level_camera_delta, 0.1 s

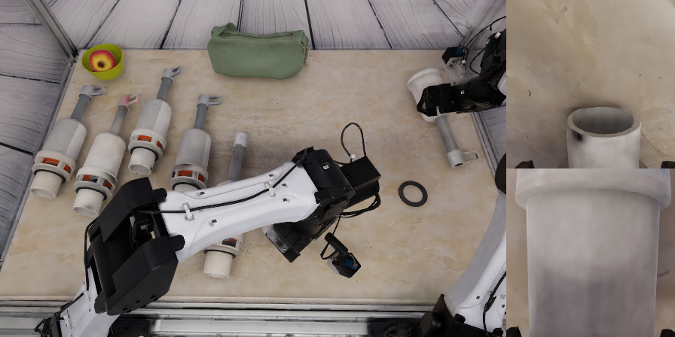R 454 646 515, -7 90 42, 99 2 12, 85. L 84 628 184, 0 100 1, -75 0 -66, 74. Camera 695, -1 88 47, 100 1 0

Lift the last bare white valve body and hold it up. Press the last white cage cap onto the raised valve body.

R501510502499501498501 L502525500501499500499
